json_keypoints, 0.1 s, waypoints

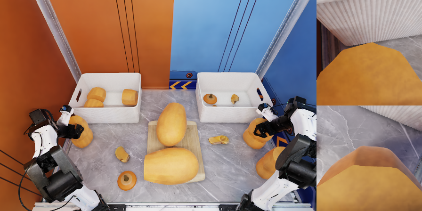R 342 -465 131, 31 12 -94, 36 -93 0, 93. L 352 491 139, 64 -9 -76, -17 -99 -2, 93. Camera -129 57 873, 65 1 -76, 0 -100 -1
{"right": {"points": [304.7, -479.0, 243.8, 321.4, -411.9, 130.5, 362.4, -517.5, 130.6]}, "left": {"points": [275.2, 501.7, 230.3, 342.4, 434.8, 137.5, 361.2, 546.4, 139.7]}}

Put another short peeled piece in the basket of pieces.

{"right": {"points": [305.1, -480.6, 243.8, 320.9, -412.2, 131.3, 362.4, -517.4, 129.9]}, "left": {"points": [279.8, 500.6, 221.1, 344.2, 431.1, 128.3, 364.0, 542.5, 127.6]}}
